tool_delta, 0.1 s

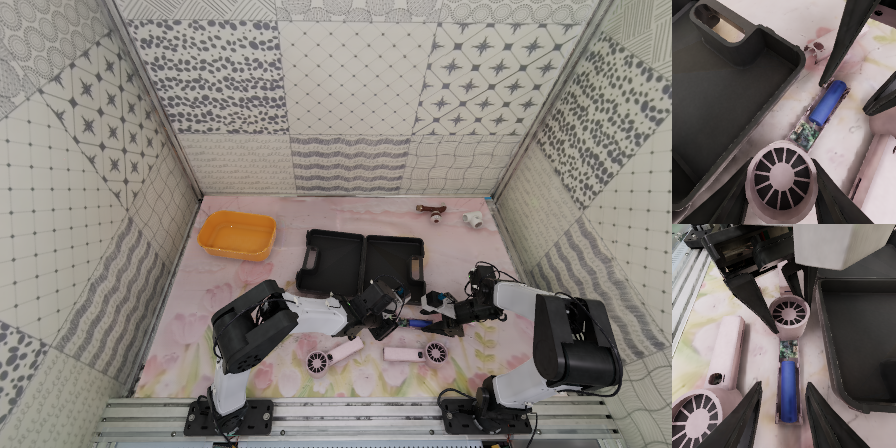R 259 836 343, -76 65 5, 9 3 100, 43. L 154 850 358, 55 77 32, 51 0 -86, 58. Camera 886, 1 77 64, 100 -1 0

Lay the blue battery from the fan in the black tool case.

R496509511496500498501 L500500500500500500482
